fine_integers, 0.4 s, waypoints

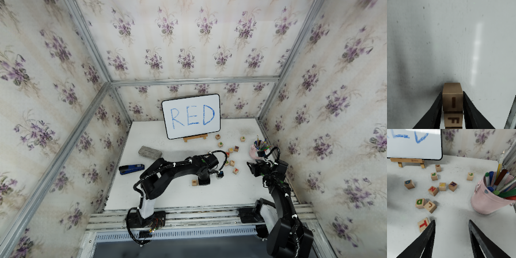R 263 -323 116, 83 24 -51, 27 -96 -1, 53. L 191 -32 28, -1 -19 -98, -100 -2 1, 29. Camera -141 53 910, 66 -2 -76, -4 -100 0
26348,-32288,11623,-25883,-3467,-14754,5253,19064,-3171,2834,21326,-20984,1995,2879

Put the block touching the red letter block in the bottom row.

26350,-32285,11626,-25878,-3470,-14754,5226,18943,-3633,3238,20933,-20887,2467,0
